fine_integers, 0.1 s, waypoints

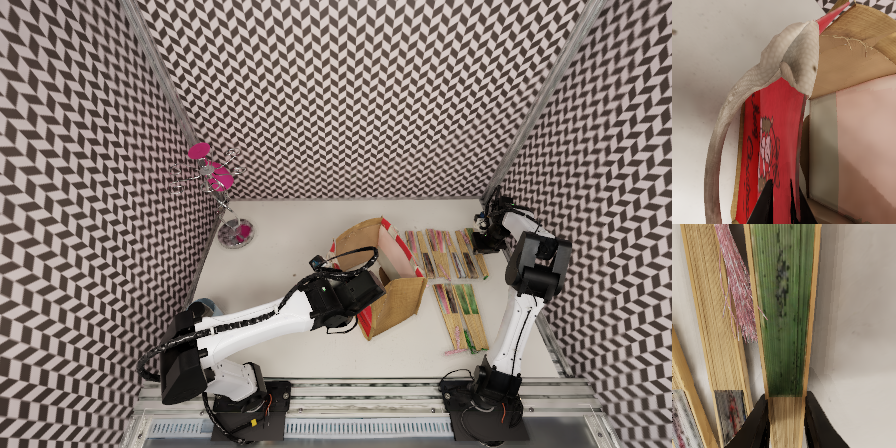R 447 -441 24, 12 0 -99, 0 -100 0, 24. L 233 50 193, 69 -10 -71, 42 -74 52, 12. Camera -114 70 872, 64 1 -77, 0 -100 -1
44674,-44094,2423,-31336,-17,-1933,2426,23347,4982,19334,24663,8773,9479,1158

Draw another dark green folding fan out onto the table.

44703,-44241,2297,-31437,-106,-1866,0,23332,5021,19334,24713,8819,9500,0
